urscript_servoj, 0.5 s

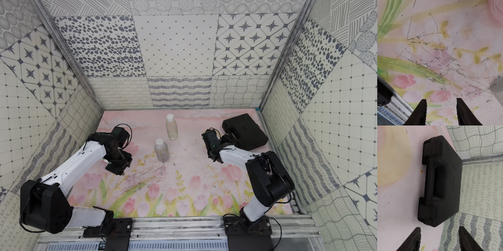R joints 26 92 49 -12 53 -30, 374 -269 121, 65 -56 -51, 26 -47 85, 46. L joints -16 78 61 -71 -1 -79, 220 249 132, 1 -1 -100, 90 -43 1, 36. Camera -129 -58 879, 63 0 -77, -1 -100 -1
servoj([0.4489, 1.6099, 0.8564, -0.2124, 0.9213, -0.5203]) # right
rq_move(119) # right
servoj([-0.2733, 1.3697, 1.0678, -1.2361, -0.0134, -1.3865]) # left
rq_move(147) # left

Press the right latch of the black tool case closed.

servoj([0.4657, 1.4507, 0.8405, -0.3928, 0.6850, -0.4400]) # right
rq_move(118) # right
rq_move(146) # left
